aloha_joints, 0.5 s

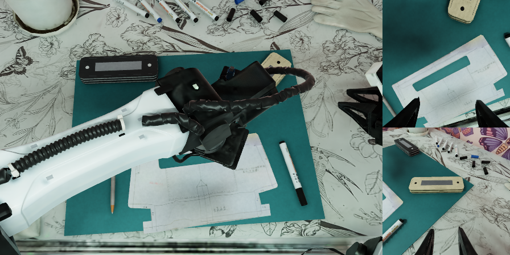R joints -37 91 44 -25 -61 -71, 314 -350 108, 63 62 -47, 70 -71 1, 30. L joints -62 118 103 -63 -10 -35, 242 -73 124, 23 -11 -97, -42 -91 0, 69. Camera 23 -24 712, 39 -3 -92, -7 -100 0
[-1.082, 2.059, 1.797, -1.096, -0.167, -0.609, 0.75, -0.641, 1.590, 0.761, -0.445, -1.064, -1.247, 0.32]

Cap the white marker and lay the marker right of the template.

done
